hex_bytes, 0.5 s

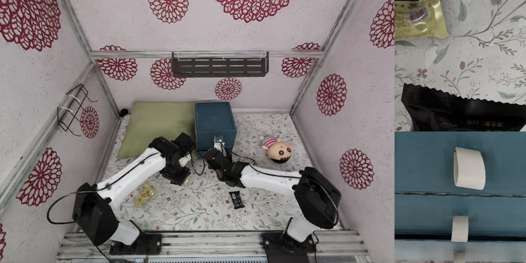R 90 730 476, -4 51 86, 100 -3 6, 36. L -82 713 336, 8 99 6, 87 -5 -49, 40. Camera 885, 0 77 64, 100 1 0

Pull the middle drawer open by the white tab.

76784D7CD8038767DF9D7800800800800800800987
